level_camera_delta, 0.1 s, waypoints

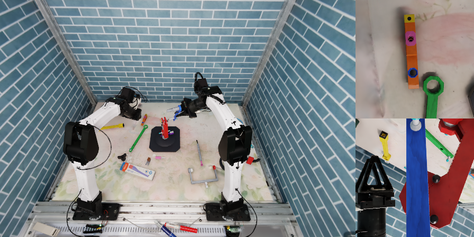R 5 615 560, -77 63 6, 28 43 -86, 13. L -240 725 640, 14 87 47, 96 -1 -27, 37. Camera 861, 1 76 65, 100 -1 0

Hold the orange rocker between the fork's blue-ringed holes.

R500503500500500500487 L503515505497497502501
